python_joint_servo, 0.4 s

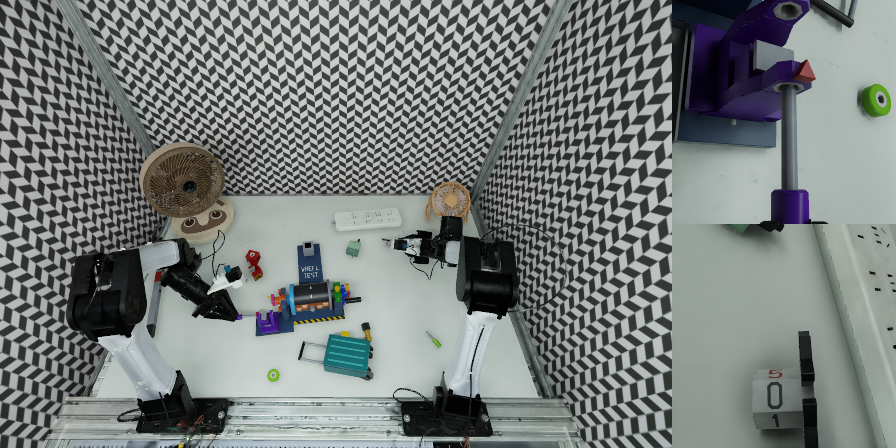R joints -10 122 68 3 -46 -90, 486 -263 39, 54 63 -56, 78 -13 61, 23. L joints 8 108 62 -75 41 90, 223 226 80, -30 -71 -64, -85 -11 52, 12. Camera -114 -60 871, 64 1 -77, 1 -100 -1
right.servo_j([-0.171, 2.121, 1.190, 0.045, -0.803, -1.562])
right.gripper.move(0.023)
left.servo_j([0.140, 1.884, 1.074, -1.303, 0.708, 1.574])
left.gripper.move(0.012)

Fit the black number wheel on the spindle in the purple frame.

right.servo_j([-0.144, 2.154, 1.220, 0.093, -0.789, -1.547])
left.gripper.move(0.000)
